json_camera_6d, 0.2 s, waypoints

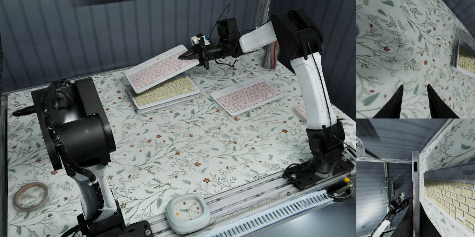R 17 -218 1128, -97 18 15, 23 67 70, 6. L -276 41 928, -9 20 98, 68 -71 20, 41. Camera 712, 0 -75 -66
{"right": {"position": [0.017, -0.218, 1.128], "rotation": [-0.031, -0.715, 0.698, 0.233, 0.674, 0.701], "gripper": 0.006}, "left": {"position": [-0.276, 0.041, 0.928], "rotation": [-0.732, -0.677, 0.073, 0.676, -0.708, 0.204], "gripper": 0.041}}

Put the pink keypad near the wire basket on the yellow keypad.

{"right": {"position": [0.017, -0.188, 1.138], "rotation": [-0.056, -0.723, 0.688, 0.218, 0.664, 0.715], "gripper": 0.000}, "left": {"position": [-0.276, 0.041, 0.928], "rotation": [-0.732, -0.678, 0.073, 0.676, -0.708, 0.202], "gripper": 0.041}}
